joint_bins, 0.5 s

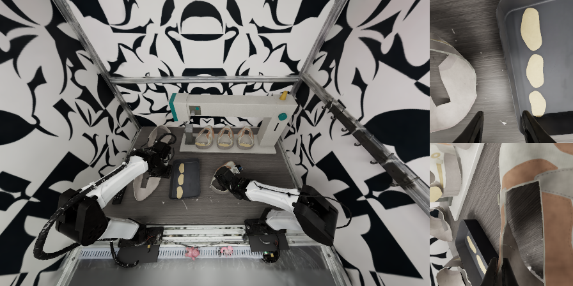R joints 48 74 33 -6 16 96, 260 -91 85, 65 29 -70, -55 -46 -70, 5. L joints -22 86 66 -59 -7 -12, 271 208 113, 16 5 -99, -17 -98 -7, 43. Camera -71 -41 802, 62 -5 -78, -7 -100 1

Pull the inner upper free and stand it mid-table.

128 128 128 128 128 128 0 113 166 152 131 145 96 136
